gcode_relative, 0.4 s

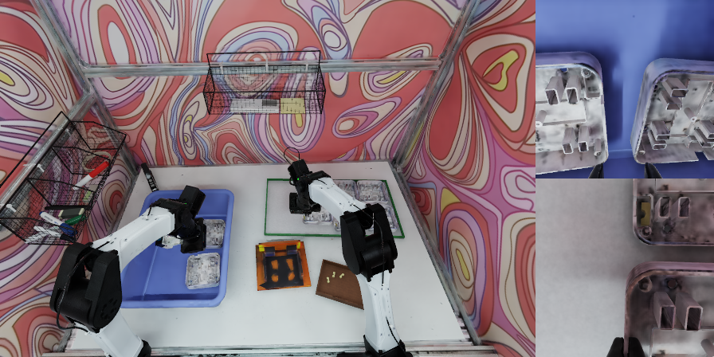R 469 -153 60, 31 0 -95, -4 -100 -2, 2. L 330 184 78, 15 -10 -98, 99 9 14, 26. Camera -100 -44 873, 66 1 -75, -1 -100 -3

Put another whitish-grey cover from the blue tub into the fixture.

T1 G91 G1 X-3.1 Y-0.6 Z-22.9 A-0.5 B2.2 C-0.1 S0.0
T2 G91 G1 X-5.0 Y0.8 Z-25.4 A1.7 B3.9 C-0.3 S25.9
